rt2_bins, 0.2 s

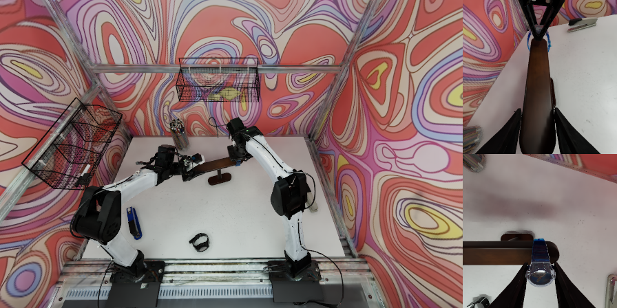R 442 -92 183, 36 11 -93, 27 -96 -1, 38. L 399 79 155, 40 -75 -52, -92 -29 -28, 47. Camera -125 -61 899, 63 0 -78, -1 -100 0

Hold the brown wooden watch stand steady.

0 125 139 128 126 128 126 255 128 128 128 128 128 128 140
